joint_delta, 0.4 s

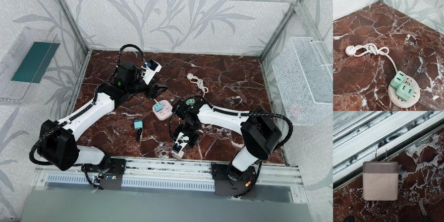R joints 52 93 58 -56 -24 -98, 106 -56 64, -34 23 -91, 51 86 2, 60. L joints -26 75 56 -9 28 3, 319 53 243, 47 -76 -45, -78 -59 18, 62. Camera -173 9 922, 47 2 -88, 5 -100 1

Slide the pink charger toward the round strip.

R499498495489491499501 L500500498500500500501
